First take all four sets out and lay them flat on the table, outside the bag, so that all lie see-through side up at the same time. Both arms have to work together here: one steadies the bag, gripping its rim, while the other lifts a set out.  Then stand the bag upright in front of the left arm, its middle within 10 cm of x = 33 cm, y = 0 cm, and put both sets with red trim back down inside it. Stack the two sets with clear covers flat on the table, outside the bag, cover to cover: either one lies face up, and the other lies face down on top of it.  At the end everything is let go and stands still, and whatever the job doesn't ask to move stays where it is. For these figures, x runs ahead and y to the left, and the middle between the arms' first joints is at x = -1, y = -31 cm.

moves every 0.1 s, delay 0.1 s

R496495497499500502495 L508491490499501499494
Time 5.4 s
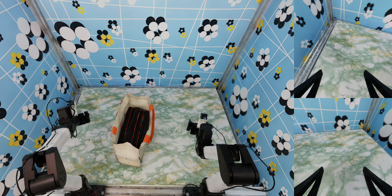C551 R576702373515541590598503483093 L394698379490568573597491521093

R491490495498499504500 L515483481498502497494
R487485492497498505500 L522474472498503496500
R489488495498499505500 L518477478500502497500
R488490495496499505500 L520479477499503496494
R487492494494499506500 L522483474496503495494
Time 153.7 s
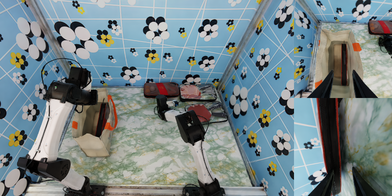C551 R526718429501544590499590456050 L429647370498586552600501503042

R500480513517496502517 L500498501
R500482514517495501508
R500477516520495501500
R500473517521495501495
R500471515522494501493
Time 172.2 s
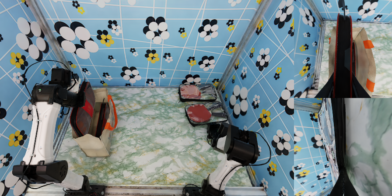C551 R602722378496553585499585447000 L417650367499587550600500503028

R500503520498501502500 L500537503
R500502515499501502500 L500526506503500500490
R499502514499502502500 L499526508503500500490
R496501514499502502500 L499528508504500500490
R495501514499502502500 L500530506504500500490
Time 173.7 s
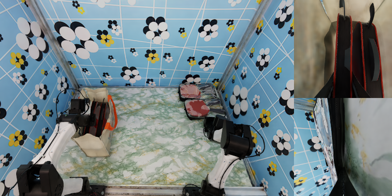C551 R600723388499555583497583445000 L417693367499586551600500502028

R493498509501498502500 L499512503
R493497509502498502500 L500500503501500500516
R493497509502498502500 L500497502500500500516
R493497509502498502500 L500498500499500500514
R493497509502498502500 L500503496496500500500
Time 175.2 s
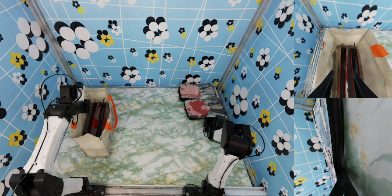C551 R600723388499556583497583444000 L416659374499576565600500502042

R493496509502498502500 L501500481481500500500
R493496509502498502500 L501502481481500500500
R493496509502498502500 L500503483482500500500
R493496509502498502500 L500509483483500500500
R493496509502498502500 L500514483483500499500
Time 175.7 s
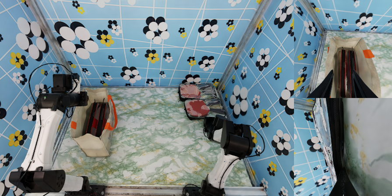C551 R600723388499556583497583444000 L416647374498577564600500503042

R493496509502498502500 L500516485483500499500
R493496509502498502500 L500515487484500500500
R493496509502498502500 L500516488485500500500
R493496509502498502500 L500517487485500500500
R493496509502498502500 L500517488485500500500
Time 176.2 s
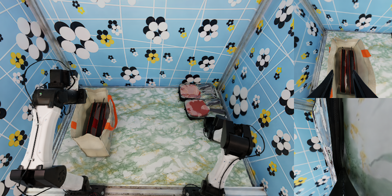C551 R600723388499556583497583444000 L416643373498578563600500503042

R493496509502498502500 L500516489485500500500
R493496509502498502500 L500517489486500500500
R493496509502498502500 L500521489486500499500
R493496509502498502500 L500524489486500499500
R493496509502498502500 L500524490486500499500
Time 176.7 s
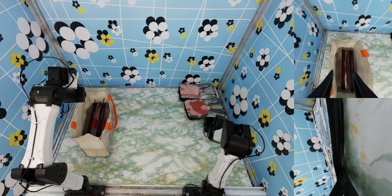C551 R600723388499556583497583444000 L416641372498578562600500503042

R493496509502498502500 L501524490486500500500
R493496509502498502500 L501523491486500500500
R493496509502498502500 L500522491488500500500
R493496509502498502500 L499516491491500500500
R493496509502498502500 L500509491494500500500
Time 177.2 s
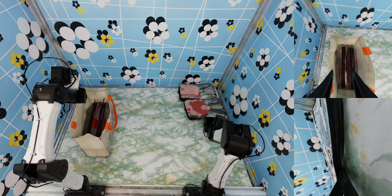C551 R600723388499556583497583444000 L416645371498583555600500503042

R493496509502498502500 L501506493496500500500
R493496509502498502500 L500504496
R493496509502498502500 L500502499
R493496509502498502500
R493496509502498502500
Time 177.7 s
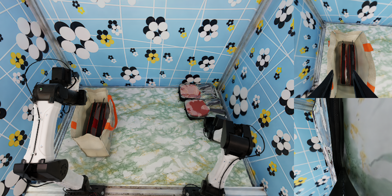C551 R600723388499556583497583444000 L416647369499585552600500503042

R493496509502498502500
R496494506505498502514
R500492503508498502514
R500488502512498502528
R501487501513499501520
R502486502514500501528
R505486503514502501519
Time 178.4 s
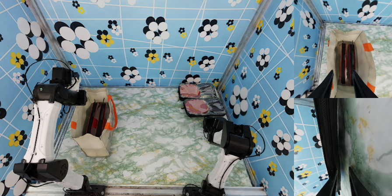C551 R599720388495546589499589454034 L416647369499585552600500503042

R505486503514502501527
R506486504513503501518
R506485505513503501517
R506486506513503502507
R506481508515502502496
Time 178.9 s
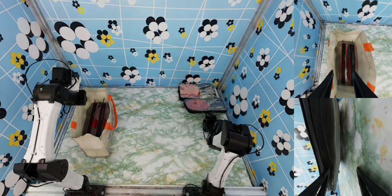C551 R599716389495532595499595468067 L416647369499585552600500503042

R506476509517502502495
R506472508519502501500
R506469507521502501500
R506469503519502501507
R506468498516502501507
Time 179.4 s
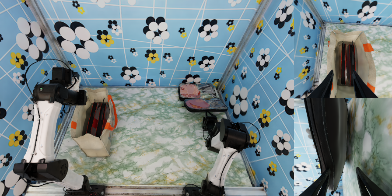C551 R599713390495517598498599483064 L416647370499585552600500503042

R505470497512501500506
R504476496508501500500
R503479505505501500495
R503483512501500500494
R503488519497501500488
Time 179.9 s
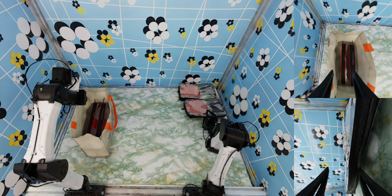C551 R599712390496515599496599485064 L416647370499585552600500503042

R505489524494501499492
R503490523492501498483
R502493520490500498487
R502492512494501498460
R502489507498501498460
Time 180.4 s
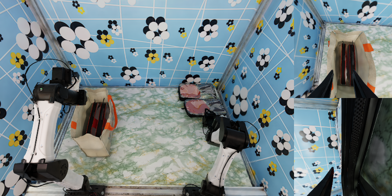C551 R600715397496529596496596471030 L416647370499585552600500503042

R502485504502501498470
R502486504502501500480
R502486503502501500481
R502486504502501500482
R502486503502501500482
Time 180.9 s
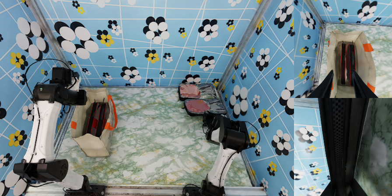C551 R600715398496530595497595470018 L416647370499585552600500503042

R502472495503501500490
R502458487504500500490
R500441491505499495490
R497429500508497489490
R495423511510495484490
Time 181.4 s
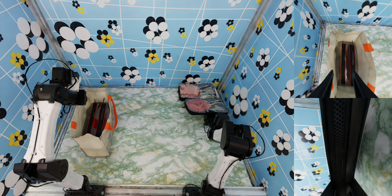C551 R599703395497533594497594467018 L416647370499585552600500503042

R496423518511495480490
R492421523511494478490
R491421523511494477490
R494439516509490460490
R498458509508487443490
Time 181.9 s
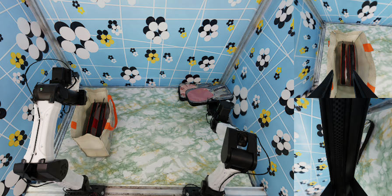C551 R596680402497528596521594473018 L416647370499585552600500503042

R501475504506485429490
R501481503506484421490
R501477504508482417490
R501473505509480415490
R500472505510480414490
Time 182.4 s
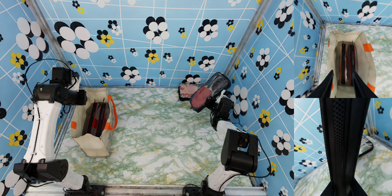C551 R595679402501533594588544484018 L416647370499585552600500503042

R500472505510480414490
R500471506510480414490
R500471506510479414490
R500471506510479414490
R499471506510479414490
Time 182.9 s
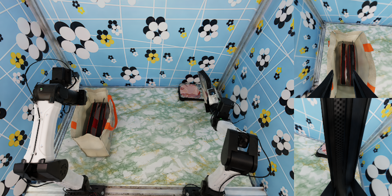C551 R594680402505532595586451512018 L416647370499585552600500503042

R502479518509482432490
R504487531509486449490
R504490536508490466490
R504499540507491473490
R503501540507492476490
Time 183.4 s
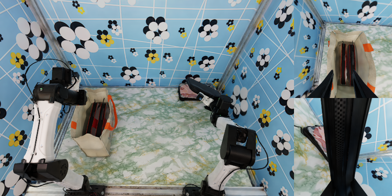C551 R595684409506531595540412526018 L416647370499585552600500503042

R503498538507492479490
R503499540507493480490
R504500541506493480490
R503499539506493482490
R502506536506494484490
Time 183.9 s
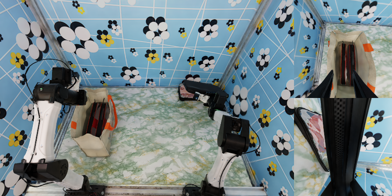C551 R597692422506532595518406530018 L416647370499585552600500503042

R502513534506494486490
R501516534506495488490
R500507526507496491490
R499502520508497494490
R499497518509497496490
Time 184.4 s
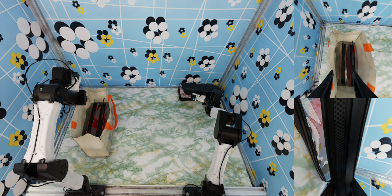C551 R598704430506536593506407535018 L416647370499585552600500503042

R499495520511497497490
R499498518510497498490
R498500515510497499490
R497498512509497499490
R497499510508497500490
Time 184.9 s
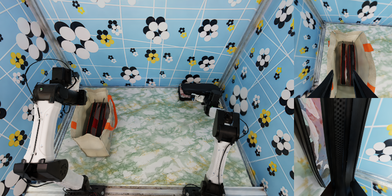C551 R598706434507532594503405532018 L416647370499585552600500503042

R497501509507497500490
R497503509507497500490
R496506508506497500490
R496508507505497500490
R496506507505497501490
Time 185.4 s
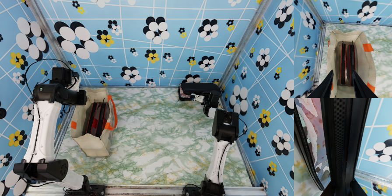C551 R599707435507530595502405530018 L416647370499585552600500503042

R496505506504497501490
R496505505504498501490
R496505504504498501490
R496505504504497501490
R496504504504497501490
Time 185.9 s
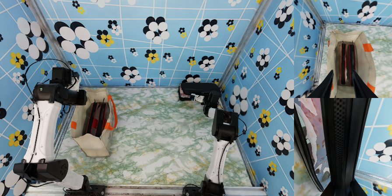C551 R599708436507529595502404529018 L416647370499585552600500503042

R496504504503498501490
R496503502
R496502501
R496501500
R496501500
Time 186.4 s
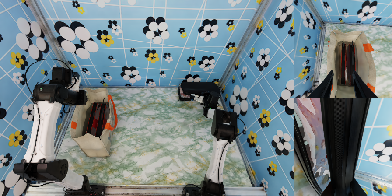C551 R599709436507526596502403526018 L416647370499585552600500503042

R497501500
R497501500
R497501500
R497501500
R497501500
R497501500
R497501500
R497501500
R497501500
R498501500
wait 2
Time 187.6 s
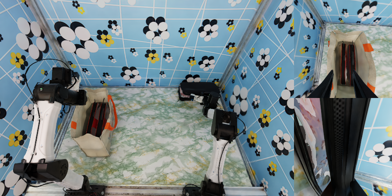C551 R598709437504526596503403526018 L416647370499585552600500503042

hold
R502500499
R502500500
R502501499499501500540
R502503499498501500540
R503503496492501499536
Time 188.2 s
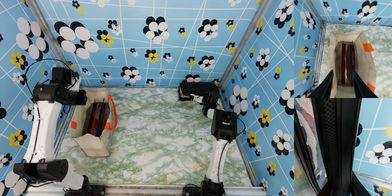C551 R597709437503526596503404526056 L416647370499585552600500503042

R505502493487502499506
R506500478486502498500
R507493464488502498500
R507491462491502497500
R509488459493502497500
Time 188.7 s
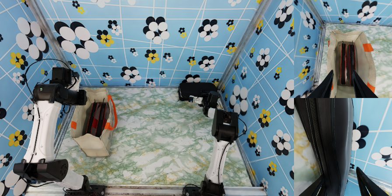C551 R594711430501540592505408540061 L416647370499585552600500503042

R510487457495502496500
R511488457495502496500
R515476456496503496500
R516468456496504497500
R515460452495504497500
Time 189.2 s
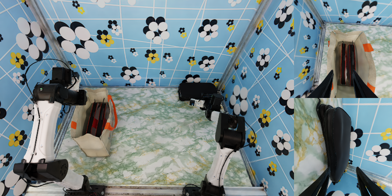C551 R593701417500540592503409540061 L416647370499585552600500503042

R513456451495503497500
R512477462493503498500
R512503472491503498500
R511525480489503499500
R511532483488504499500
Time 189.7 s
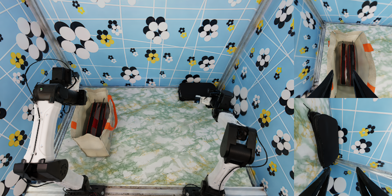C551 R594683409500536593502407536061 L416647370499585552600500503042

R512528484490504499500
R513525485491504498500
R512520488493504498500
R509511493496503498500
R505503497498502499500
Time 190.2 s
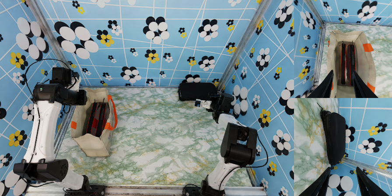C551 R596689406502544590502410544061 L416647370499585552600500503042

R502500499
R502498500
R501497501
R501496501
R500496501
